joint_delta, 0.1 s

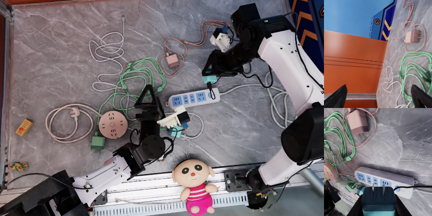R joints 7 114 94 -70 -27 6, 362 -178 118, -5 45 -89, 2 -89 -45, 39. L joints -63 101 35 54 -54 68, 298 17 146, 98 -14 -12, -15 -18 -97, 94. Camera 139 5 768, 18 -2 -98, -9 -100 0

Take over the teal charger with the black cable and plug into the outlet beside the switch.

R497473497516479527461 L472522558450493588500
